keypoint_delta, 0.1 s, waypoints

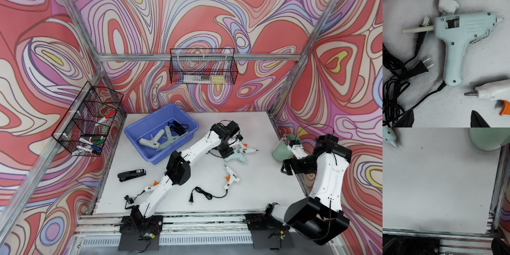R 472 690 309, -2 98 20, 100 0 9, 93. L 189 788 460, 25 96 13, 42 1 -91, 60. Camera 886, 0 77 63, 100 0 0

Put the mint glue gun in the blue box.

R498500500503501501503499499 L511499499508495495526497493
